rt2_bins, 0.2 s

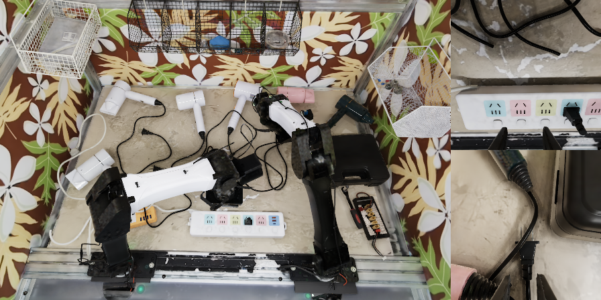R 468 -261 32, 13 -63 -77, -98 -21 0, 26. L 169 -5 111, 5 -1 -100, -1 -100 1, 35. Camera -119 -17 898, 52 2 -86, 2 -100 -1

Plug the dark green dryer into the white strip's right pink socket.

0 128 126 125 128 128 128 190 128 128 128 128 128 128 159
